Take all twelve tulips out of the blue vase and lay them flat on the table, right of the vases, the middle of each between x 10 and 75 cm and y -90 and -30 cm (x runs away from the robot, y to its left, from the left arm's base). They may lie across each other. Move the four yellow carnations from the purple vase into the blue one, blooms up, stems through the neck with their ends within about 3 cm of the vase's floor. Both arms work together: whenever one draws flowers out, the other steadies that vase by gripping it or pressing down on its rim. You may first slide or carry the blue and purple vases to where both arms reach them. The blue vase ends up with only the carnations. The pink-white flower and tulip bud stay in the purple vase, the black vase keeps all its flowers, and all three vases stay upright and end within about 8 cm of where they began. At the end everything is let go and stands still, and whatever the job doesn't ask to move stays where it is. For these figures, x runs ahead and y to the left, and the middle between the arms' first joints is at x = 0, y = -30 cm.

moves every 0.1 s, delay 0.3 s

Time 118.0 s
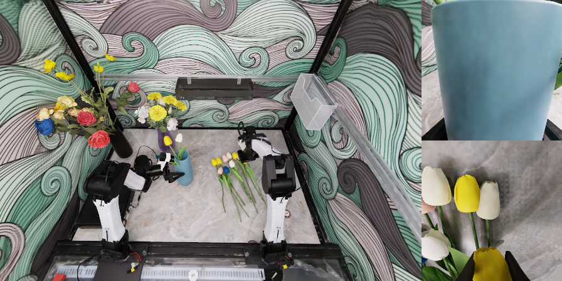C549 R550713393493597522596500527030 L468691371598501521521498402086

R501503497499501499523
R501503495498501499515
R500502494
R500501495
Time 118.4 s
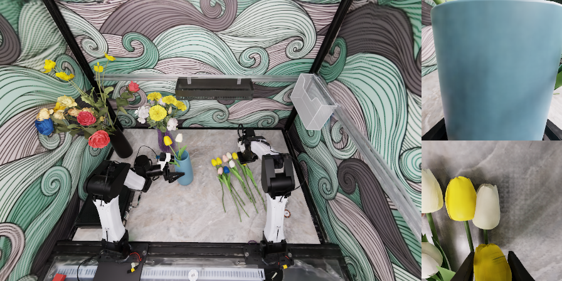C549 R550717394493597523596500527044 L468691371598501521521498402086

R500501495
R500488495501499502500
R500474495504498504500
R499452495510496506500
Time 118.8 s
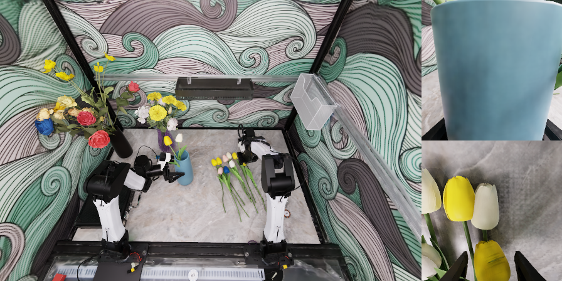C549 R550718394494597523597500526051 L468691371598501521521498402086

R496427498517494509500
R487419494523492511500
R478424489525491513500
R469444483523491513505
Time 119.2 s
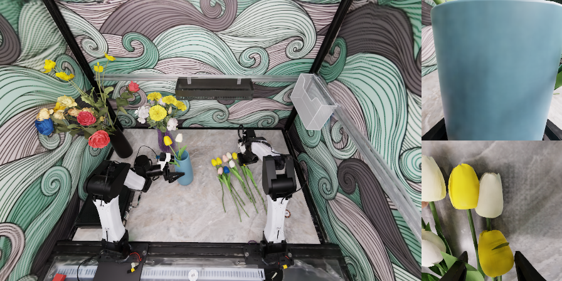C549 R550714391492597523596502527051 L468691371598501521521498402086

R464457485522491512505
R463465490520492511500
R464464492521493511500
R465460493523494512500
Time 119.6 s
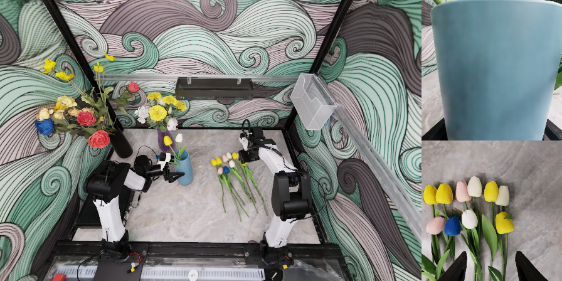C549 R545695385481589541594505533054 L468691371598501521521498402086

R467460492522495512500
R465456492523494513506
R464455492524494513506
R467458492523495512500
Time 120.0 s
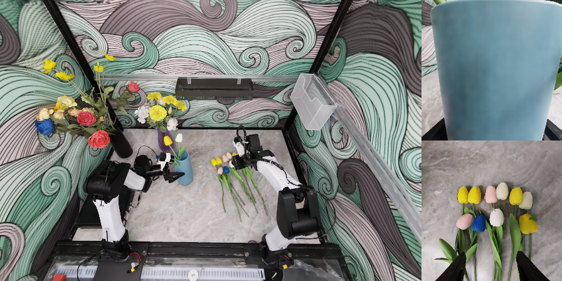C549 R535691377471581551591507541056 L468691371598501521521498402086

R466457490523495513500
R466455491523496513500
R469456491523497512500
R469454491523497512506
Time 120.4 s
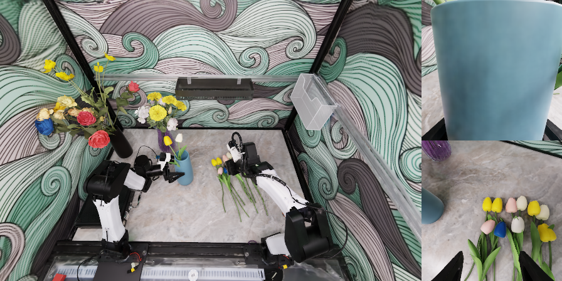C549 R525684371461569560587508548061 L468691371598501521521498402086

R470453490524497513506
R472455491523498513500
R472453489523498514500
R471451488524498514500
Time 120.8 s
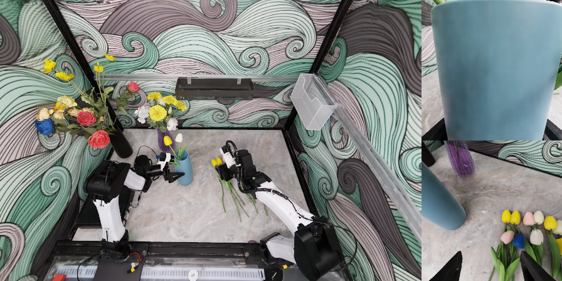C549 R514679364451556566583508555065 L468691371598501521521498402086

R473451489523498514500
R473450488523498515506
R476450489523499515506
R478452488522499514500
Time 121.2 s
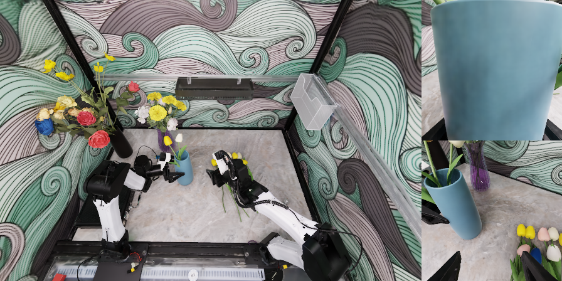C549 R504673357442542570579506561067 L468691371598501521521498402086

R485455493519501513500
R489456495517501512500
R492460496515501511500
R492464495514501510500
